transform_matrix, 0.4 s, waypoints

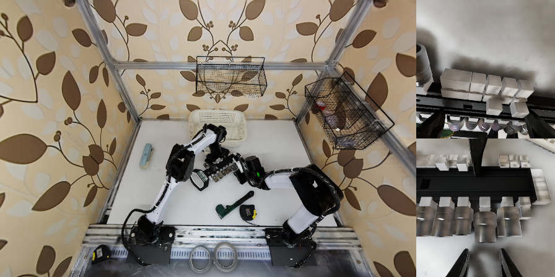R 319 -108 18, 54 40 -74, 58 -81 -2, 32. L 362 -5 33, -23 -22 -95, 74 -67 -2, 89. Camera -137 43 890, 62 2 -78, 1 -100 -1
right matrix: 0.609 0.581 0.541 0.319 0.417 -0.814 0.405 -0.108 0.675 -0.021 -0.737 0.018; gripper: 0.032
left matrix: 0.634 0.740 -0.225 0.362 0.708 -0.673 -0.216 -0.005 -0.311 -0.022 -0.950 0.033; gripper: 0.089

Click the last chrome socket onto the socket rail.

right matrix: 0.609 0.581 0.541 0.327 0.417 -0.814 0.405 -0.103 0.675 -0.021 -0.737 0.020; gripper: 0.003
left matrix: 0.639 0.727 -0.250 0.357 0.700 -0.685 -0.204 -0.008 -0.319 -0.045 -0.947 0.016; gripper: 0.090
